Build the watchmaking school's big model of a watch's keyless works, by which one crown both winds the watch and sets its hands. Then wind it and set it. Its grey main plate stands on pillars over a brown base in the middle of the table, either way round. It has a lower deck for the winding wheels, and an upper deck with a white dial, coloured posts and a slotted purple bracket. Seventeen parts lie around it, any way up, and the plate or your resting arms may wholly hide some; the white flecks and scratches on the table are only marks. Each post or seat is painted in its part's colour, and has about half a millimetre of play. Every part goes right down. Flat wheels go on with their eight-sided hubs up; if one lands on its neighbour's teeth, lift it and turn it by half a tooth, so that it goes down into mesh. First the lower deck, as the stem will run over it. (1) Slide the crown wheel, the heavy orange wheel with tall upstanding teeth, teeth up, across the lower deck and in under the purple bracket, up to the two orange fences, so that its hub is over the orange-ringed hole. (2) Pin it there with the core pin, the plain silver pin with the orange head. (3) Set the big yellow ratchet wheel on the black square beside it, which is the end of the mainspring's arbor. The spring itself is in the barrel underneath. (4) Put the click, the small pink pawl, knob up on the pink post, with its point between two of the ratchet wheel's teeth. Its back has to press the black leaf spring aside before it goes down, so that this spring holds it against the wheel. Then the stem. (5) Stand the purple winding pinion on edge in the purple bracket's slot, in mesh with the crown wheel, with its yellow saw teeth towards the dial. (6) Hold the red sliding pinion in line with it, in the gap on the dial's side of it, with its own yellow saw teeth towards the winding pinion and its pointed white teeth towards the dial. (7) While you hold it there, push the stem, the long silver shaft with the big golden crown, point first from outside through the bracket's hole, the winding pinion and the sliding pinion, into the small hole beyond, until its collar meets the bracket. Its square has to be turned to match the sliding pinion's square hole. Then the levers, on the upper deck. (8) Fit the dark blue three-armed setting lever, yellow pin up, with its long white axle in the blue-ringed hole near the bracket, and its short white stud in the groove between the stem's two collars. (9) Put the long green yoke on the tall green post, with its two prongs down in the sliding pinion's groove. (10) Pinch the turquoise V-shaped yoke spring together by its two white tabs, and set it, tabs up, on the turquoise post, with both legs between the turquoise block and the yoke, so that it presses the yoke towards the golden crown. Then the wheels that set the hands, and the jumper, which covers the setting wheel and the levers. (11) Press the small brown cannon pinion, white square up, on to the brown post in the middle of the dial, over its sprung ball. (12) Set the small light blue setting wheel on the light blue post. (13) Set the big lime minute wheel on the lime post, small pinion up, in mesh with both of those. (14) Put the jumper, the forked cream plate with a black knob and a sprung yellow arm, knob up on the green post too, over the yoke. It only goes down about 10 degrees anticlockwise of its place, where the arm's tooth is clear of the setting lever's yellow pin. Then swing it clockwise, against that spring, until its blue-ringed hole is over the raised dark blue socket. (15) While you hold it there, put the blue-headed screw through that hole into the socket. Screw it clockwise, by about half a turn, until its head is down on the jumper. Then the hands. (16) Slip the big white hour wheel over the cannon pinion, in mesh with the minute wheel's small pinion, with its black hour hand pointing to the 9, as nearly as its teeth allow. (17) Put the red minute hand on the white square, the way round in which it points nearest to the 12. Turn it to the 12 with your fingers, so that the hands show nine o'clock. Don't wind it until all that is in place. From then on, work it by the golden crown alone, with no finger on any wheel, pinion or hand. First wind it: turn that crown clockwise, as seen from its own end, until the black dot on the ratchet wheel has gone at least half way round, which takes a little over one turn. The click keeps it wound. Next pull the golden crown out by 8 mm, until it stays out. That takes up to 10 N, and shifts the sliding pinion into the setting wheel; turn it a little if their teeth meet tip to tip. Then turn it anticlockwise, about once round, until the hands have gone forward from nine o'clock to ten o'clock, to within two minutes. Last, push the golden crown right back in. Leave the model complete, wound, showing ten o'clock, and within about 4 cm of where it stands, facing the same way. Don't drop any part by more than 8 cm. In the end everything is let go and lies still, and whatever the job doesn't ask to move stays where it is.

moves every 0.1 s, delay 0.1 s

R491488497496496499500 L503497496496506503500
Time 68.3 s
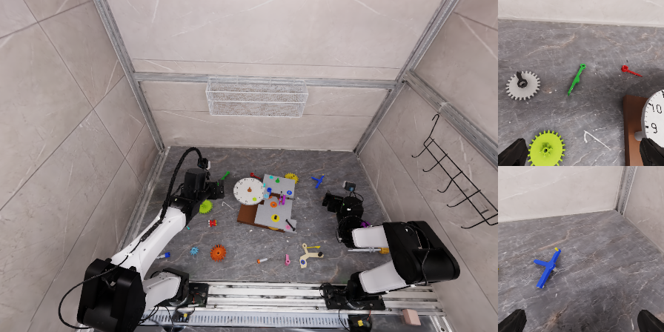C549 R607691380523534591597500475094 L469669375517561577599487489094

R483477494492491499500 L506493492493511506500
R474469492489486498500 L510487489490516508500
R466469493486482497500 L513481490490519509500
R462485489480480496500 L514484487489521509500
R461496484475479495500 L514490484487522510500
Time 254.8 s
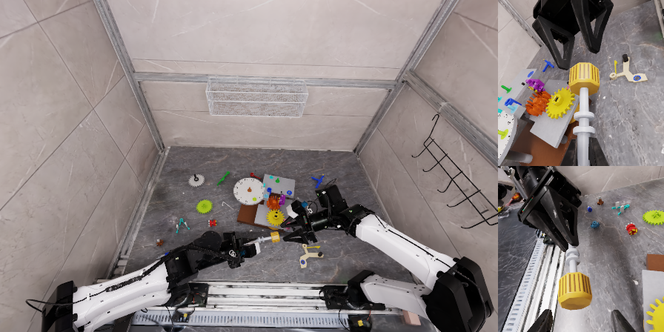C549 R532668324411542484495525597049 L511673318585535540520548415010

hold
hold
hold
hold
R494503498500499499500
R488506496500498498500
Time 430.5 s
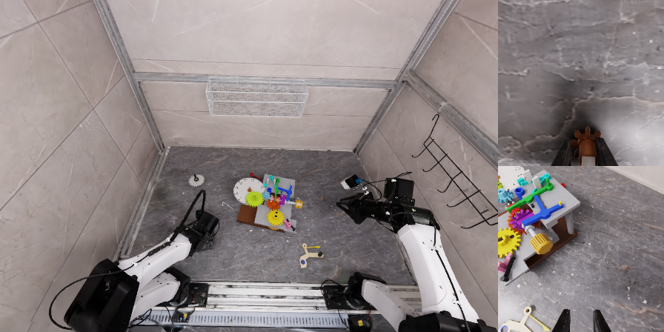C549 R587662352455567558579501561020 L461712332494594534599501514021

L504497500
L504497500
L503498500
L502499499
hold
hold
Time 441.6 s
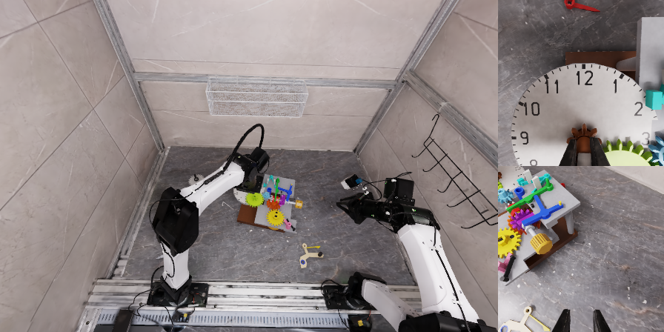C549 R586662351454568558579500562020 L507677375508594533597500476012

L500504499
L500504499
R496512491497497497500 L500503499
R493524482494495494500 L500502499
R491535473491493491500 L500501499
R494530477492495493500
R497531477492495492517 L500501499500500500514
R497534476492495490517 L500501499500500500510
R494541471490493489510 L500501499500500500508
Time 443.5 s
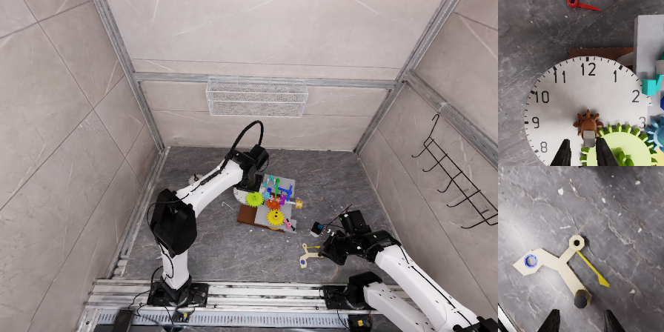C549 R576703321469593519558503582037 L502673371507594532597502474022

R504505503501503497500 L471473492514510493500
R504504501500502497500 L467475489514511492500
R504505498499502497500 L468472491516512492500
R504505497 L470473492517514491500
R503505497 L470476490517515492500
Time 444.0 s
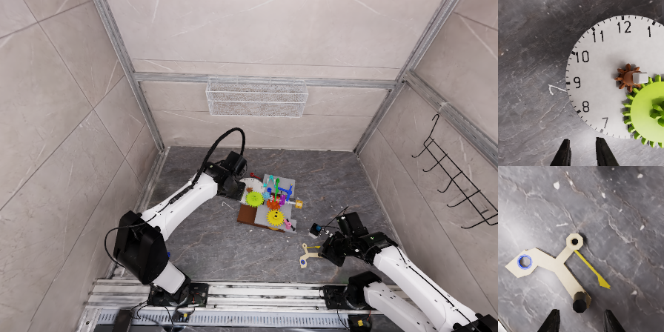C549 R577704322471593521560500580037 L486670363517590541594499465022

R502504498 L468475489518516492500
R501502499 L470474490519517492500
L472475490519517492500
L474476489518518493500
L478477489517518494500
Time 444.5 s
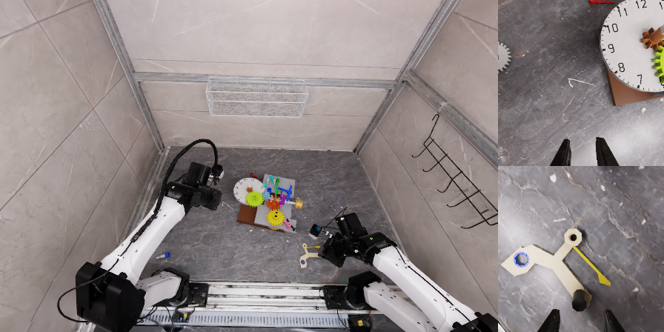C549 R577705321472594521560500580037 L470668356528582550589497455022

L485478492516517495500
L490479493515516496500
L493481493513515496500
L493482493512513497500
L496484494510512497500
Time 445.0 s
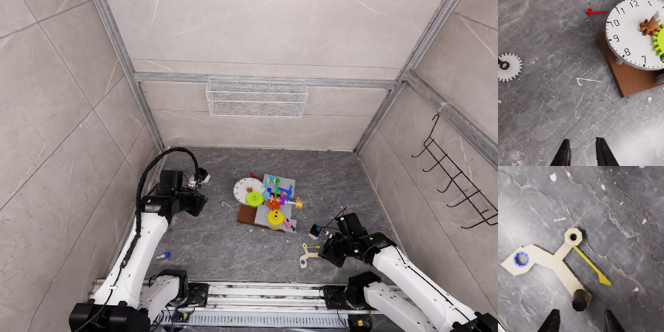C549 R577705321472594521560500580037 L462665354536575555585498447022

L499486493509511498500
L499487493508510498500
L498487493508508498500
L497487493508508498500
L498487493507508498500
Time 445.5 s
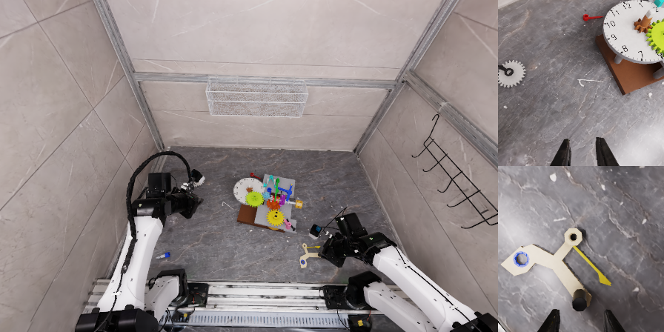C549 R577705321472594521560500580037 L459664352541572556581499442022

L499488493507507498500
L502488494506506498500
L504488496506506498500
L504488497505505498500
L504489498505504498500
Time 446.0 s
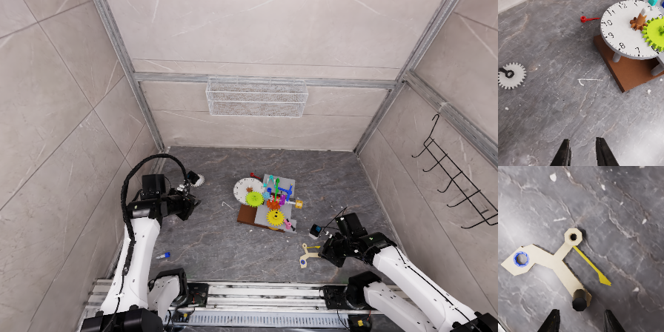C549 R577705321472594521560500580037 L458664351543571556579499439022

L503489498505503499500
L503489498505503499500
L502490499504503499500
L502493499503502499500
L501495500
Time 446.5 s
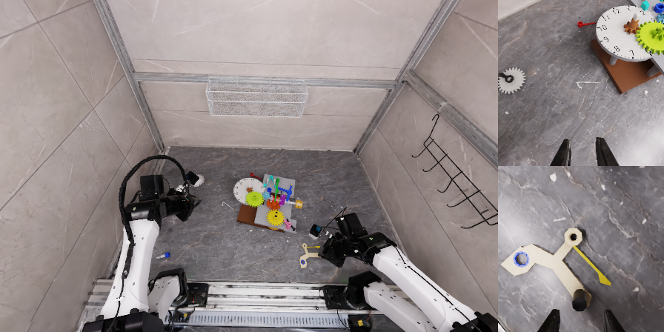C549 R577705321472594521560500580037 L459662350546568557578500437022

L501495501
L500496501
L499497501
L499497501
L499497501
L499497501
L499498501
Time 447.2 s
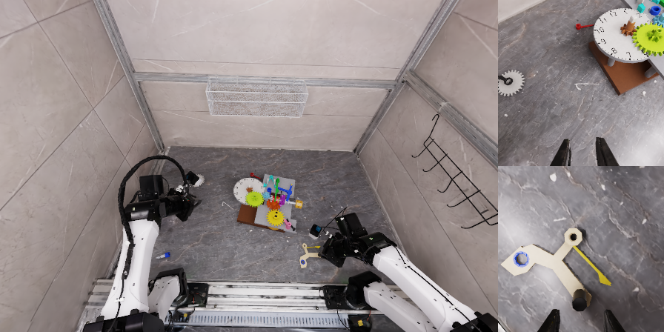C549 R577705321472594521560500580037 L459661350546568557577501437022

hold
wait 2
R499506499
R498512499500499500500
R498513499
R499511502
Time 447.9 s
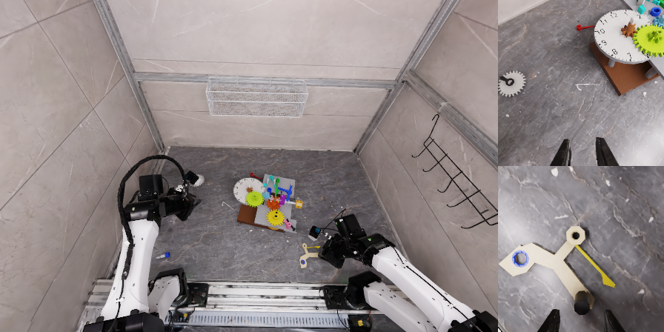C549 R577709320472594519559501581037 L459661350546567558577501437022

R499508504
R499507504
R499507504
R499506504
R499505503
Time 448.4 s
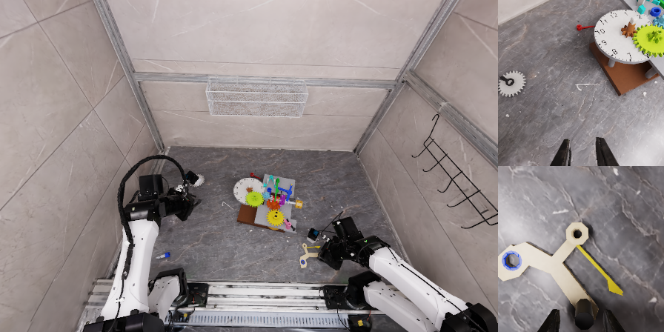C549 R577712320472594519559501581037 L459661350546567558577501437022

R499505503
R499502503
R499501502
R499499502
hold
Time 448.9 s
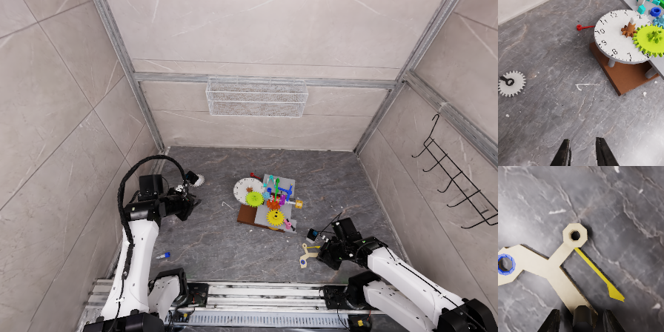C549 R577713321472594520559500581037 L459661350546567558577501437022

hold
hold
R500500501501500500468
R500500501501500500468
R500500500500500500486
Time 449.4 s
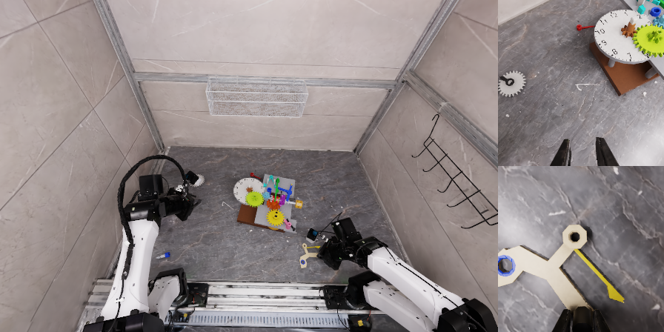C549 R577713321472594520559500581013 L459661350546567558577501437022

R501500500500500500493
R501500500500500500493
R501500500500500500493
R498479504500501500490
R495458509500502500490
R490440519500504500490
R487432526501506500490
